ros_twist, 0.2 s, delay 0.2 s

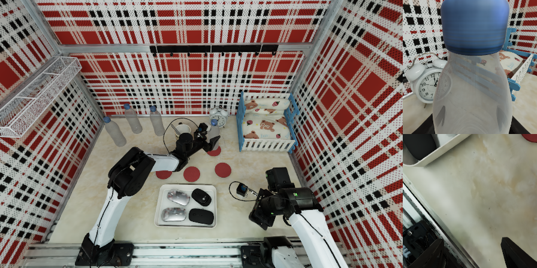R 137 -258 123, 16 22 -96, 85 -53 2, 65. L 495 -111 137, 66 -75 -3, -75 -66 0, 58. Camera -49 -60 796, 64 1 -77, 1 -100 0

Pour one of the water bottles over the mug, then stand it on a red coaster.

right_twist: {linear: {x: 0.000, y: 0.000, z: 0.000}, angular: {x: 0.00, y: 0.00, z: 0.00}}
right_gripper: {position: 0.065}
left_twist: {linear: {x: -0.002, y: 0.002, z: 0.000}, angular: {x: 0.01, y: 0.01, z: 0.00}}
left_gripper: {position: 0.018}
